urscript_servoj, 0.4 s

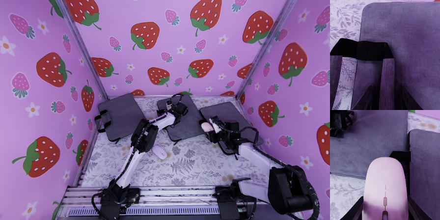R joints 7 70 33 -5 -13 -12, 329 -224 115, 68 32 -66, 42 -91 -1, 58. L joints -38 140 112 -32 -34 -44, 508 28 47, 67 19 -72, 27 -96 -1, 40. Camera -123 63 879, 64 0 -77, -1 -100 -1
servoj([0.1285, 1.2208, 0.5686, -0.0850, -0.2320, -0.2042]) # right
rq_move(98) # right
servoj([-0.6675, 2.4444, 1.9478, -0.5572, -0.5953, -0.7659]) # left
rq_move(146) # left

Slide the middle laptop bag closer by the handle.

rq_move(114) # right
servoj([-0.6691, 2.4070, 2.0184, -0.6700, -0.6103, -0.7789]) # left
rq_move(141) # left
